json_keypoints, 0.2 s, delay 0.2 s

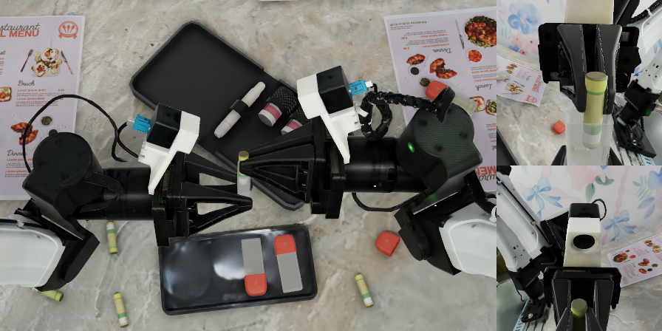R 250 -12 219, 1 100 2, 91 0 -41, 9. L 231 2 172, -1 -100 1, -91 1 42, 25. Camera 3 -4 850, 36 0 -93, 0 -100 0
{"right": {"points": [248.7, -132.4, 217.2, 236.5, -12.4, 225.2, 263.2, -12.5, 213.3]}, "left": {"points": [231.5, 122.4, 171.5, 210.1, 2.6, 181.6, 251.2, 2.2, 162.6]}}

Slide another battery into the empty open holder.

{"right": {"points": [250.8, -134.4, 209.9, 243.7, -14.3, 214.9, 261.7, -14.5, 206.1]}, "left": {"points": [232.2, 121.3, 168.2, 222.0, 1.4, 171.3, 240.0, 1.3, 162.4]}}
